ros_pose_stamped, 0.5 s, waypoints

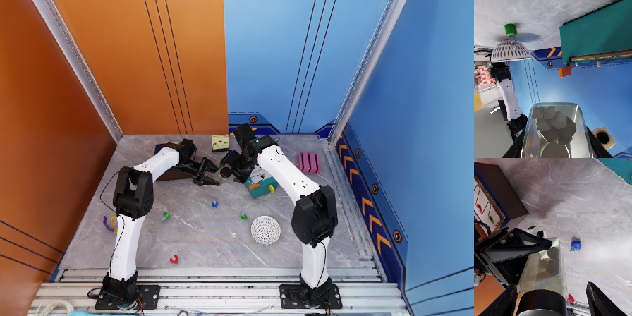R 382 -28 192, 20 50 -84, -44 -73 -53, 69. L 394 14 141, -27 -93 -24, 95 -30 11, 45. Camera -134 -58 879, 65 0 -76, 0 -100 0
right_pose: {position: {x: 0.3819, y: -0.0285, z: 0.1919}, orientation: {x: -0.928, y: 0.246, z: -0.037, w: 0.277}}
right_gripper: {position: 0.0693}
left_pose: {position: {x: 0.3945, y: 0.0144, z: 0.1406}, orientation: {x: 0.658, y: 0.436, z: -0.469, w: 0.397}}
left_gripper: {position: 0.0449}

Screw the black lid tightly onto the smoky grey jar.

right_pose: {position: {x: 0.3806, y: -0.0144, z: 0.1748}, orientation: {x: -0.953, y: 0.152, z: -0.068, w: 0.255}}
right_gripper: {position: 0.0703}
left_pose: {position: {x: 0.3916, y: 0.0130, z: 0.1351}, orientation: {x: 0.656, y: 0.447, z: -0.472, w: 0.383}}
left_gripper: {position: 0.0342}
